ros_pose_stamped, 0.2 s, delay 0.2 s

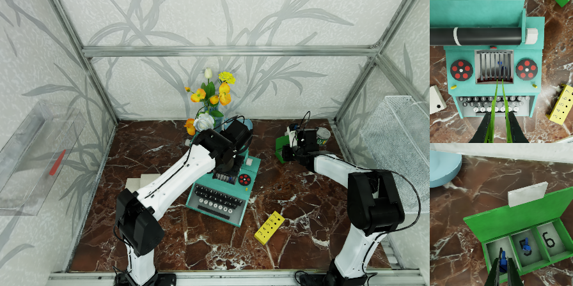R 503 -239 75, 70 8 -71, 12 -99 0, 11. L 326 36 205, 32 -14 -94, -36 -93 1, 19. Camera -79 74 873, 61 0 -79, 0 -100 0
right_pose: {position: {x: 0.5030, y: -0.2390, z: 0.0749}, orientation: {x: -0.922, y: -0.057, z: -0.382, w: 0.022}}
right_gripper: {position: 0.0110}
left_pose: {position: {x: 0.3261, y: 0.0360, z: 0.2054}, orientation: {x: 0.968, y: -0.178, z: 0.174, w: 0.038}}
left_gripper: {position: 0.0193}

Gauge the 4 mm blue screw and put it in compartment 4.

right_pose: {position: {x: 0.5053, y: -0.2325, z: 0.0674}, orientation: {x: -0.922, y: -0.056, z: -0.384, w: 0.023}}
right_gripper: {position: 0.0000}
left_pose: {position: {x: 0.3261, y: 0.0359, z: 0.2054}, orientation: {x: 0.968, y: -0.177, z: 0.174, w: 0.038}}
left_gripper: {position: 0.0183}
